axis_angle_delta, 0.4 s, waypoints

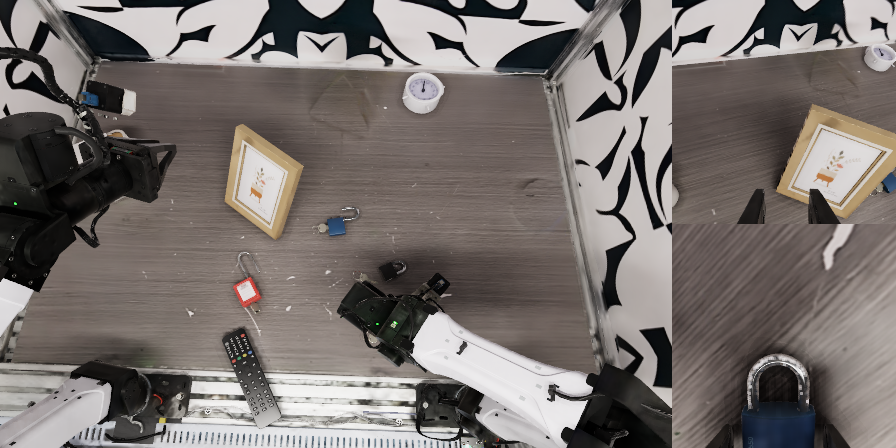R 140 -175 17, 19 -16 -97, -67 -74 -1, 52. L 357 218 265, 77 -30 -57, -28 -95 13, 27. Camera 66 -47 777, 34 0 -94, 3 -100 1

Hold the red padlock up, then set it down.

right position: 0.4 1.0 4.5; rotation: 0.04 0.03 1.00 2.5; gripper: 5.3
left rotation: -0.77 0.31 0.57 0.1; gripper: 1.2
